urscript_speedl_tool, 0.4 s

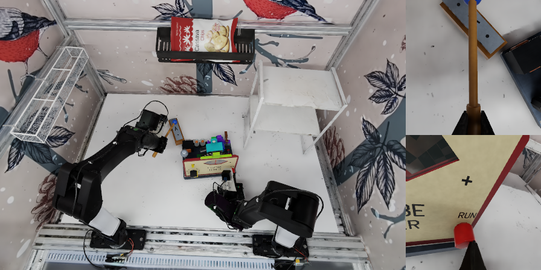R 131 875 354, 23 26 94, 94 -32 -14, 0. L -182 820 479, 16 90 40, 93 0 -37, 13. Camera 932, 0 84 54, 100 0 0

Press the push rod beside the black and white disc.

speedl(in_tool([-0.001, 0.001, -0.001, -0.01, 0.01, 0.00]), a=5) # right
rq_move(255) # right
speedl(in_tool([0.000, 0.000, 0.000, 0.00, 0.00, 0.00]), a=5) # left
rq_move(255) # left
